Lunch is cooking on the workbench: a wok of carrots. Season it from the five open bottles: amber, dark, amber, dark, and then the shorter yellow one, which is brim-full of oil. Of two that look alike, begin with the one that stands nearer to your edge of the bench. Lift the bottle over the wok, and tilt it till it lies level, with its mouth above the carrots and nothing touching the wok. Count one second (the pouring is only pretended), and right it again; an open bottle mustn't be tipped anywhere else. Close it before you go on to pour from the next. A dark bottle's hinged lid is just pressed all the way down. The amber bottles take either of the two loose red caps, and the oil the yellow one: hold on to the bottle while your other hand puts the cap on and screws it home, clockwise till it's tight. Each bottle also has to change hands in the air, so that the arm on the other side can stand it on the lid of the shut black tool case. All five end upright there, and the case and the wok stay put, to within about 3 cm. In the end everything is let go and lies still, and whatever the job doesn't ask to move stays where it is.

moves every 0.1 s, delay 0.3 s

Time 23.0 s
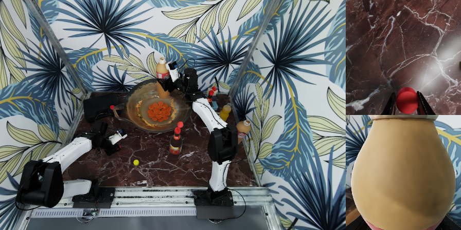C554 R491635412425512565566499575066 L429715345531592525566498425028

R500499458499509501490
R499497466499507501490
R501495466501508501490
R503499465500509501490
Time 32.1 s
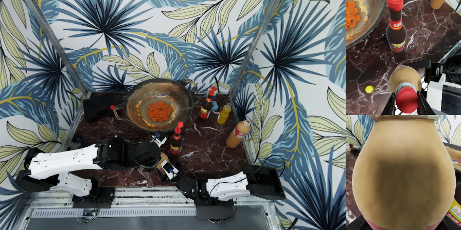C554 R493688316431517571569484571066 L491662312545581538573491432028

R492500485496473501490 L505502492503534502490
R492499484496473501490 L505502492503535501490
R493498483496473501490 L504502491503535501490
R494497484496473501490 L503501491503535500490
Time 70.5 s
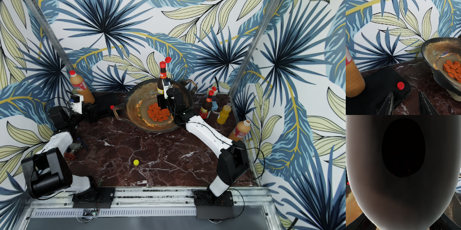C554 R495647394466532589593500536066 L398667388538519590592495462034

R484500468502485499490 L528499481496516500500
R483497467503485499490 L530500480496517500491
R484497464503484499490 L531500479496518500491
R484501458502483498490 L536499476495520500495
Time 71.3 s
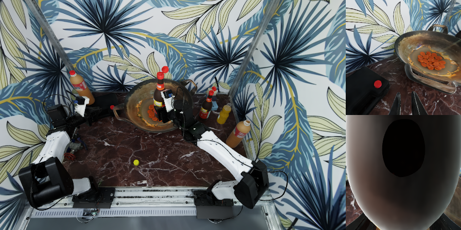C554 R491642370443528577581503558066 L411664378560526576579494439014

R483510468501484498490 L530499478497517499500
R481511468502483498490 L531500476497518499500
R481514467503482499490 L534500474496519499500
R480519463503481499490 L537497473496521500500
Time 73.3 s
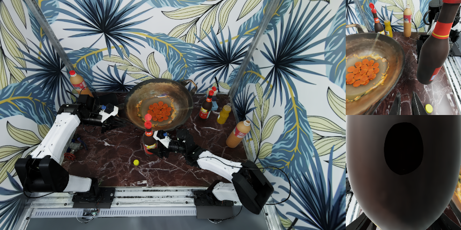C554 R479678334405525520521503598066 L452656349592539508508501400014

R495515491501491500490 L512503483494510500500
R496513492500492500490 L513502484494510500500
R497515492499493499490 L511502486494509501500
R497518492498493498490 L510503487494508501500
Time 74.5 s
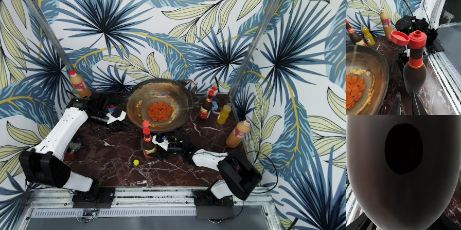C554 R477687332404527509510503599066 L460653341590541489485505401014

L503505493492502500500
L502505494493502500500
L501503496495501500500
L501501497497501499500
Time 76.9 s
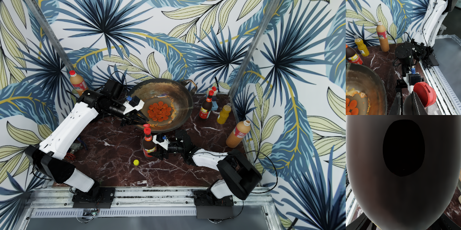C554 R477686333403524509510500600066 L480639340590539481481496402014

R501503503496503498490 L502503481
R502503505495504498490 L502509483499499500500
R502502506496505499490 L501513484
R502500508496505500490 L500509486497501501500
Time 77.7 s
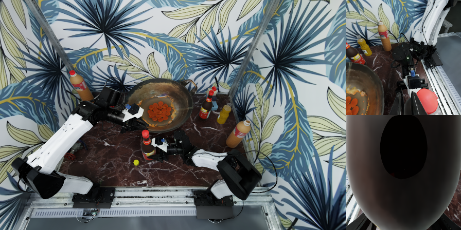C554 R476687329404527504504500600066 L480641335591540487485502401013

R502496510498506501490 L499483481495502503500
R502496510498506501490 L501470482496502500500
R503497510497506501490 L503459483498503496500
R503499510497505500490 L497460486499501488505
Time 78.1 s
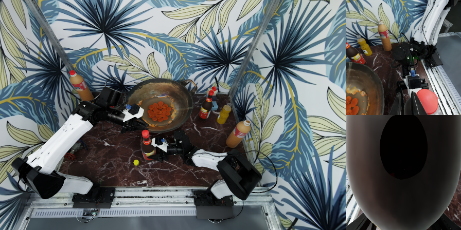C554 R476687329404526504504500600066 L481641335590541487485502401013

R502497506 L490467496501497483505
R498494498505498502490 L480484504502493479526
R496492495506496502490 L474491509505491476524
R496492494506495502490 L475502508507491477534
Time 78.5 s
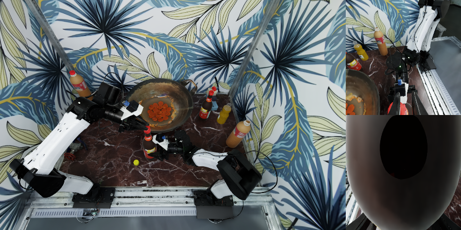C554 R478688333405528511513507599066 L481632330591537483482499402016

R496492495506495502490 L479508508509493479522
R497492495505496503490 L488501507510496484512
R497493496504496503490 L491504507510497486519
R498493496503497503490 L491510506511497488519
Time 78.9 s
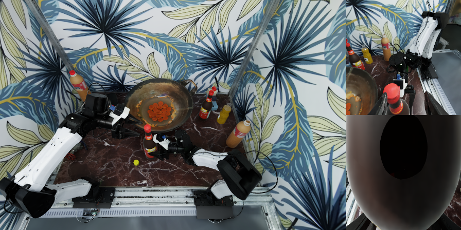C554 R478689334405529512514507599066 L473637331598520491492496400056

R498494497502498502490 L491512504510497490510
R499496499 L490514504509497491512
R500498500 L491512504509498492511
R500498501 L490516503508497493506
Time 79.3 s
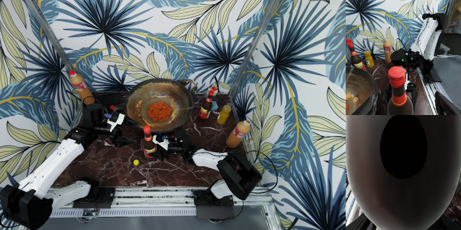C554 R478687333404527510511504599066 L470646331599509493493497400080

R500498501 L493505503508497495500
R500498501 L494502505508497496500
R500498501 L494502506507497497500
R500498501 L493508506504496497500
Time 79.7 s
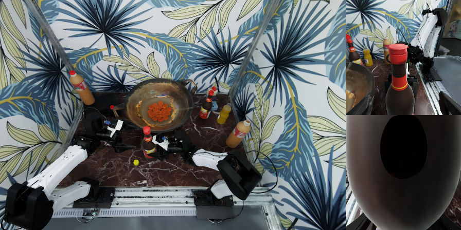C554 R477687332404527509510504599066 L468655330600503493493496400091

R500498501 L494510507502496498500
R500498501 L494507507503496498500
L495503507504496499500
L495503507504496499500
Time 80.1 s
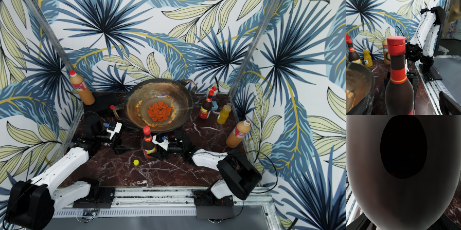C554 R477687332404527509510503599066 L466658330600501492492497400091

L496504507503496499500
L495506507502496499500
L496504507503495499500
L496500506504495499500
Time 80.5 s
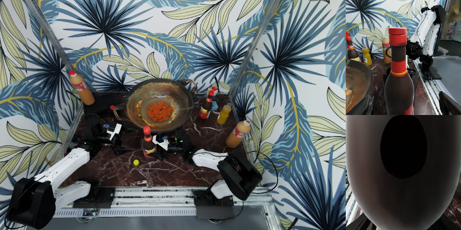C554 R477687332404526509510503599066 L466661330600500492492495400091

L497497506505495499500
L497496506504496499500
L497496507504495499500
L497497507504495500500
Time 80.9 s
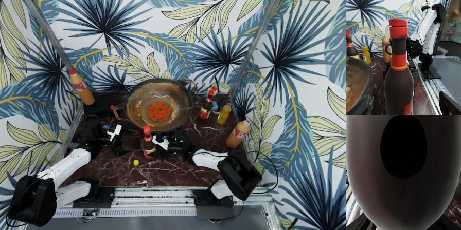C554 R477687333404526509510503599066 L465663330600500492492494401091

L498498506504496500500
L499498505503497500500
L500498504503497500500
L500498503502498500500
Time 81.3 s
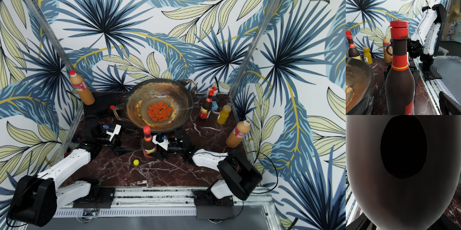C554 R477687333404526509510503599066 L465663331600499493493495400091

L500498501
hold
hold
hold
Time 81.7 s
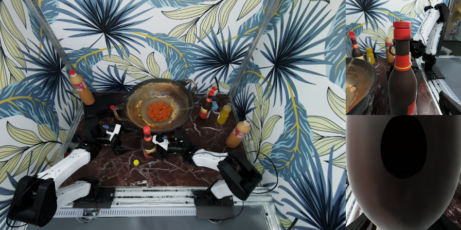C554 R477687333404526509510503599065 L464663332600500495495496400091

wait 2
L509511504502499500500
L519522508503497499500
L521527510503496499500
L529523505501498499500
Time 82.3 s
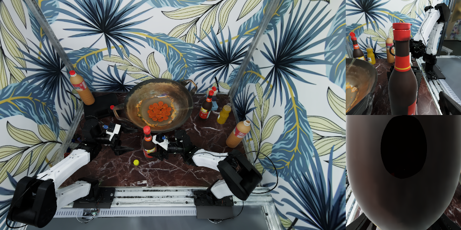C554 R477687333404526509511503599065 L464662332600500496496498400091

L535512502502498499500
L530505500
L526505500500499499500
L523503500500500499500
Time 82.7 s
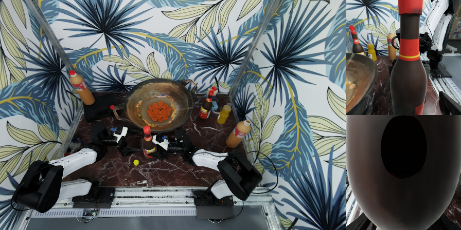C554 R477687333404526509511503599065 L471671334600500497497497400091

L518502500
L512499500
L506495503
L504495503
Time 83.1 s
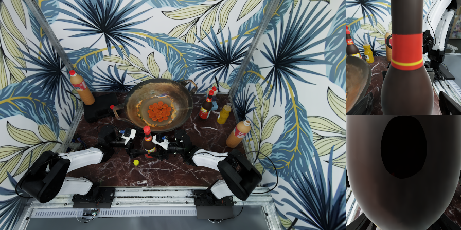C554 R477687333404526509511503599065 L479674332600501496496498400091

L504496502
L504497501
L503498501499500500460
L502499500499500500460
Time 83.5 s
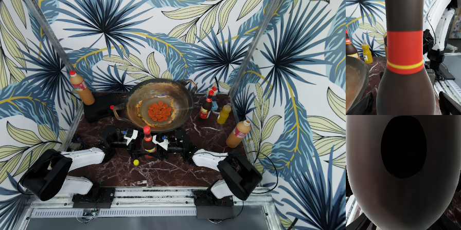C554 R477687333404526509511503599065 L481674332600501496496498400091

L501499500499500500460
L501500500499500500460
L501500500499500500460
L501499500500500500460
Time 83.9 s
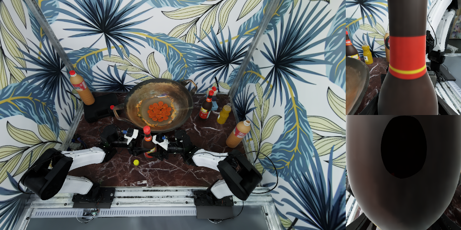C554 R477687333404526509510503599065 L481673333600500496496498400067

R500509500 L501492500
R500517500 L501484500
R500516500 L501484500
R501517500 L500486499
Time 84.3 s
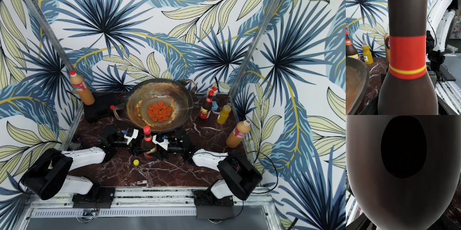C554 R477687333404526509510503599065 L481673333600500496496498400067

R502519500501501497528 L501487498
R502520499501501497528 L501488498
R502521499501501496524 L501488498
R506541495491501489500 L500482498507502496490
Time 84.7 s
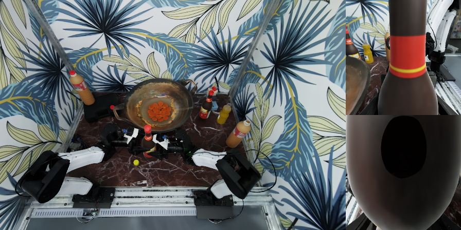C554 R477685333403523508510504599066 L481672333600502497497497400067

R508547494487502487500 L500479499510502495490
R508546494486502487500 L500479499510502495490
R508542494486502488500 L500479499510502495490
R520534492487500490500 L499481499510502495490
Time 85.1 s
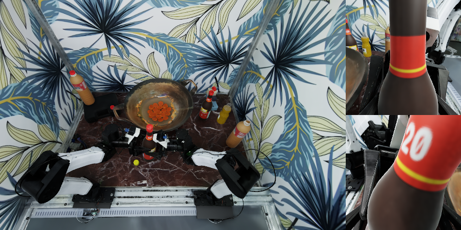C554 R475679334401514510509491599092 L482675333600505498498487401067

R534527489488499491500 L499486498508502496490
R541520487489498493500 L499492498505501497490
R544509490493501496500 L500497499
R544505491494502498500
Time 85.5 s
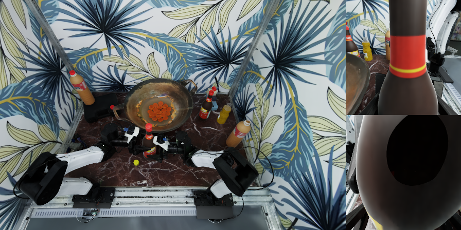C554 R478687333403521511510497599092 L482671333600502497497493400067

R543507493494504498500 L499501501
R541508496493508499500 L492491507497495502490
R539508497493510499500 L485479512494491503490
R535509498492511500500 L481473515493488504490
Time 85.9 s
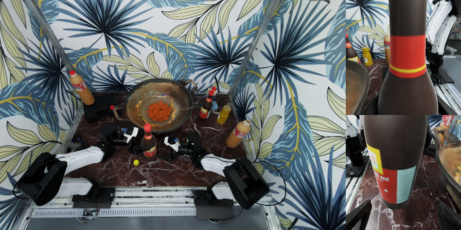C554 R492687334404522517517497599092 L482669333600500495495498400067

R532509500492512500500 L480468518493487503490
R530510500491512501500 L481473519492487504490
R530511501490513501500 L482478521489486504490
R523511500490510501500 L487489518489488504490
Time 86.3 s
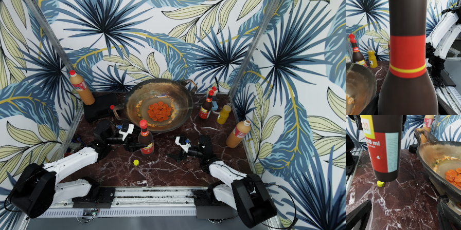C554 R504686336407519531531494595092 L478660334600499501501500400067

R522511500489511501500 L487486519490488504490
R525512502489512501500 L485482521491487503490
R530512504489515502500 L482473524492486503490
R524513503489512501500 L485478520494488502490
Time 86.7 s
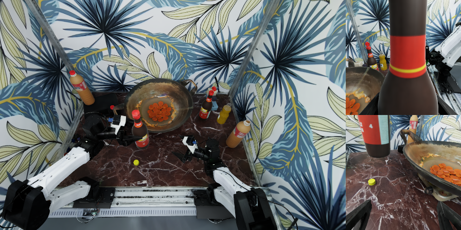C554 R512686338411517543543494590092 L473649338599499511511501401067

R523514502489512502500 L485478522494488501490
R525514502489513502500 L484480524494487501490
R530513503489516503500 L481476529493485501490
R523513502489512503500 L485481526494487501490
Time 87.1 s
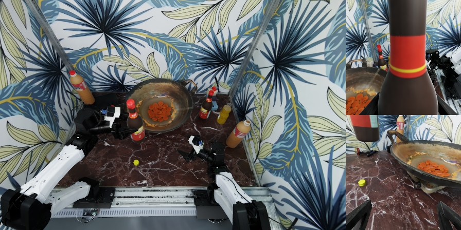C554 R520685340418515554554494584092 L468639342598500520520500402067

R522513502489512503500 L485482530494487501490
R525514502489513503500 L485487536493486501490
R530514503490516504500 L482487544492484501490
R523513501490513504500 L485492538493486501490
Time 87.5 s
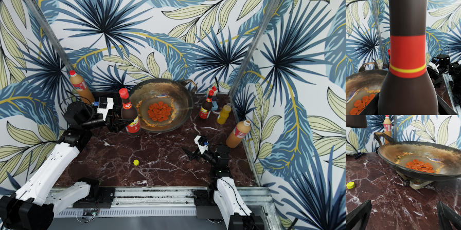C554 R528683342425513565565493576092 L463629347595499530530502405067

R522513501490513504500 L484493540493486500490
R525514502490514504500 L483493543494486500490
R531512504491516505500 L481491549494484500490
R524513502491513505500 L483493542495486500490
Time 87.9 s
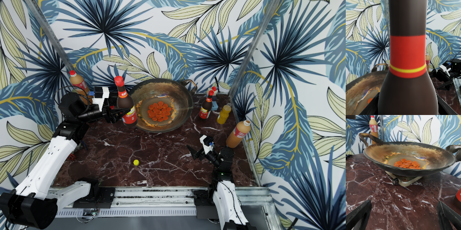C554 R535682344435511575575493566092 L459623356592499539539502408067

R523513502491513505500 L482496543495485500490
R525511501492514505500 L481497545495485500490
R530510503493516505500 L479496551496484500490
R525512502492513505500 L481498544496486500490
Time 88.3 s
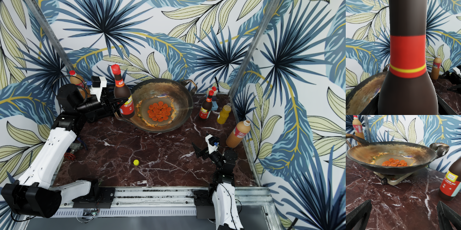C554 R543682345446510584583494555092 L455619366587500549549501413067

R524513501492513505500 L479500544497485499490
R526511501493514505500 L477501545497485499490
R531509502494517505500 L475499549498485499490
R525511501494513506500 L478497542499486499490
